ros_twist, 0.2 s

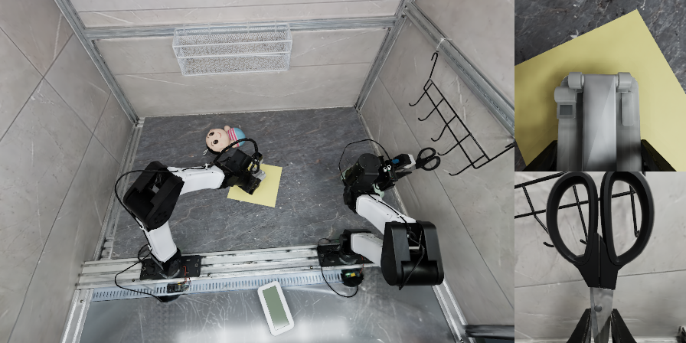R 199 -487 229, 9 -100 1, -98 -9 -19, 16. L 309 15 39, 38 -37 -85, -69 -73 1, 66. Camera -184 19 871, 54 -3 -84, -7 -100 0

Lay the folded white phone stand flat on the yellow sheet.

right_twist: {linear: {x: 0.000, y: 0.000, z: 0.000}, angular: {x: 0.00, y: 0.00, z: 0.00}}
right_gripper: {position: 0.000}
left_twist: {linear: {x: 0.000, y: 0.003, z: -0.004}, angular: {x: -0.01, y: -0.01, z: 0.02}}
left_gripper: {position: 0.024}
